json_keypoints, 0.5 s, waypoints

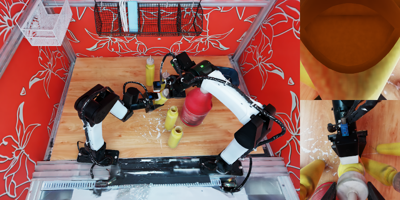R 274 -16 219, 16 43 -89, 95 18 26, 42. L 304 11 91, 37 -90 -23, -91 -31 -27, 49. Camera -165 44 871, 51 3 -86, 8 -100 1
{"right": {"points": [254.8, -67.5, 325.2, 244.9, -21.8, 210.4, 304.0, -10.4, 226.8]}, "left": {"points": [259.6, 119.5, 118.6, 272.7, 0.8, 81.8, 335.8, 22.1, 100.7]}}

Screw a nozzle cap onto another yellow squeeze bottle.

{"right": {"points": [242.9, -65.1, 316.1, 243.9, -7.3, 206.7, 301.0, -25.1, 214.5]}, "left": {"points": [260.6, 118.6, 119.1, 274.8, 0.4, 83.0, 334.8, 20.4, 101.0]}}
